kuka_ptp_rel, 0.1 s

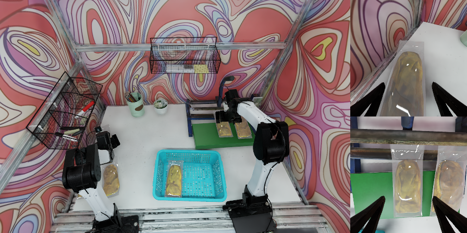R joints 0 107 88 -49 2 5, 436 -318 126, 36 -6 -93, -12 -99 2, 92. L joints 7 106 43 29 -13 -8, 441 399 49, 76 33 -57, 39 -92 0, 92. Camera -142 52 880, 65 -8 -75, -13 -99 -1

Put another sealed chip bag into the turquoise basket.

R: PTP_REL {A1 -0.08, A2 -0.07, A3 -0.13, A4 0.12, A5 -0.15, A6 0.02}
R: GRIP(92.2)
